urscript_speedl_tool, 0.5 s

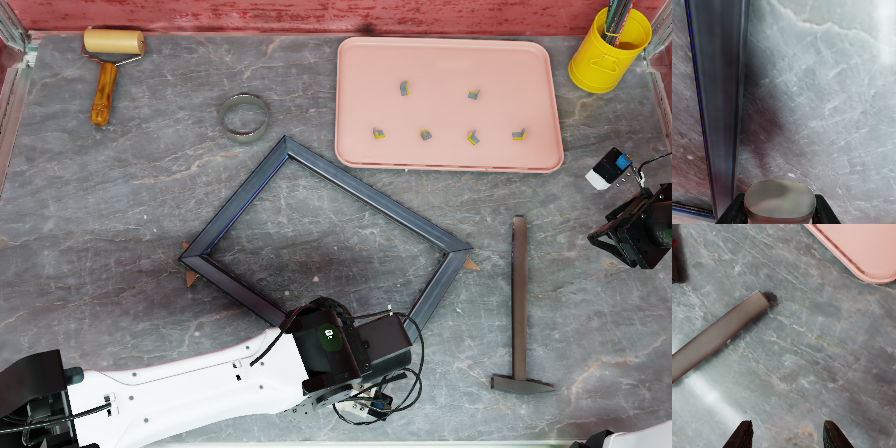R 388 738 316, -32 89 32, 72 1 69, 36. L -46 764 125, -19 97 18, -38 10 -92, 34. Camera 836, 1 92 40, 100 -1 0

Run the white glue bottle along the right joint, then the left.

speedl(in_tool([-0.001, -0.001, 0.000, 0.00, -0.01, 0.00]), a=5) # right
rq_move(151) # right
speedl(in_tool([0.085, -0.061, -0.049, 0.27, 0.26, -0.57]), a=5) # left
rq_move(171) # left
